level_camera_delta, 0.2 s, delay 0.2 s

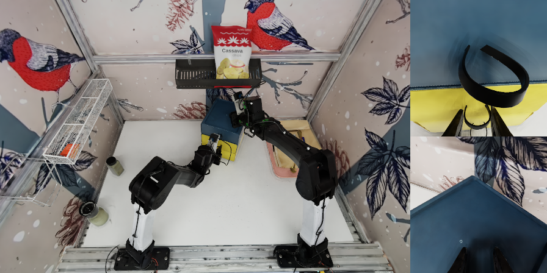R 132 649 678, -33 51 79, 92 1 39, 33. L 55 767 579, 43 28 86, 89 0 -45, 30. Camera 884, 0 77 64, 100 0 0

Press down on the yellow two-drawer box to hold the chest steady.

R502527488490498495501 L503502503500502501522
